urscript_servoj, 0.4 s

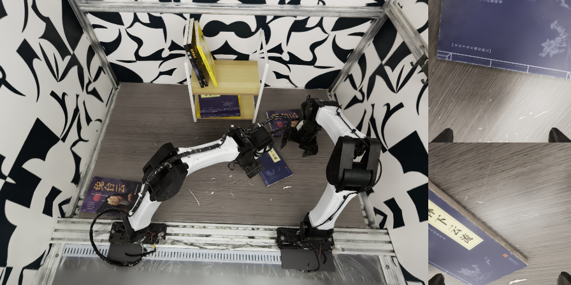R joints 0 109 85 -71 -7 16, 332 -290 81, -10 13 -99, -30 -95 -9, 89. L joints -56 121 100 -49 -1 -2, 261 -99 80, 18 -24 -95, -82 -58 -1, 78. Camera -125 38 904, 50 0 -86, 3 -100 2
servoj([-0.0020, 1.9054, 1.4786, -1.2450, -0.1214, 0.2765]) # right
rq_move(3) # right
servoj([-0.9710, 2.1161, 1.7456, -0.8608, -0.0193, -0.0362]) # left
rq_move(35) # left

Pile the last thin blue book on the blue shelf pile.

servoj([-0.0626, 1.9452, 1.4697, -1.2339, -0.2520, 0.9962]) # right
rq_move(1) # right
servoj([-1.0233, 2.2458, 1.8419, -0.8548, -0.0434, -0.0670]) # left
rq_move(37) # left
